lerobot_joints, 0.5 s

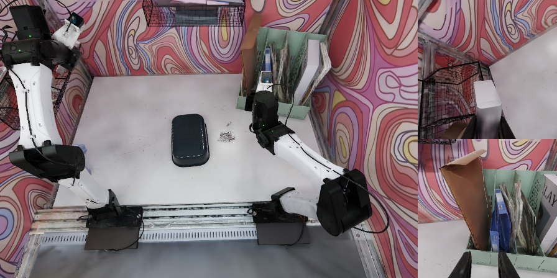R joints 24 66 41 13 31 5, 376 -237 275, 97 -14 -18, -15 -99 1, 28. L joints 9 97 124 -63 -2 44, 432 385 409, 79 17 -59, -25 -78 -56, 22. Camera -187 -44 882, 51 -1 -86, -3 -100 -1
{"right_j1.pos": 23.7, "right_j2.pos": 65.9, "right_j3.pos": 41.4, "right_j4.pos": 12.6, "right_j5.pos": 30.9, "right_j6.pos": 5.3, "right_grip.pos": 30, "left_j1.pos": 9.5, "left_j2.pos": 97.0, "left_j3.pos": 123.9, "left_j4.pos": -62.9, "left_j5.pos": -1.6, "left_j6.pos": 43.7, "left_grip.pos": 24}

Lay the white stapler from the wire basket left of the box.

{"right_j1.pos": 23.7, "right_j2.pos": 65.9, "right_j3.pos": 41.4, "right_j4.pos": 12.6, "right_j5.pos": 30.9, "right_j6.pos": 5.3, "right_grip.pos": 31, "left_j1.pos": 5.5, "left_j2.pos": 96.0, "left_j3.pos": 127.8, "left_j4.pos": -68.0, "left_j5.pos": -4.2, "left_j6.pos": 40.3, "left_grip.pos": 13}
